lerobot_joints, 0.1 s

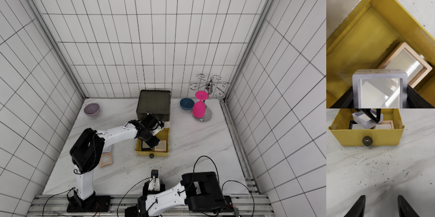R joints 98 107 61 -58 50 109, 89 -24 71, 79 -5 -62, -6 -100 0, 50. L joints -42 114 81 -36 1 6, 331 1 61, 23 -26 -94, -75 -66 0, 69. Camera -127 -62 902, 65 0 -76, 0 -100 0
{"right_j1.pos": 98.3, "right_j2.pos": 107.0, "right_j3.pos": 60.8, "right_j4.pos": -58.0, "right_j5.pos": 50.0, "right_j6.pos": 109.0, "right_grip.pos": 54, "left_j1.pos": -41.5, "left_j2.pos": 114.1, "left_j3.pos": 80.6, "left_j4.pos": -36.3, "left_j5.pos": 1.1, "left_j6.pos": 6.3, "left_grip.pos": 75}

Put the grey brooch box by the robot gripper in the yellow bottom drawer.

{"right_j1.pos": 98.3, "right_j2.pos": 107.0, "right_j3.pos": 60.8, "right_j4.pos": -58.0, "right_j5.pos": 50.0, "right_j6.pos": 109.0, "right_grip.pos": 54, "left_j1.pos": -41.7, "left_j2.pos": 114.4, "left_j3.pos": 78.9, "left_j4.pos": -34.4, "left_j5.pos": 1.0, "left_j6.pos": 6.2, "left_grip.pos": 63}
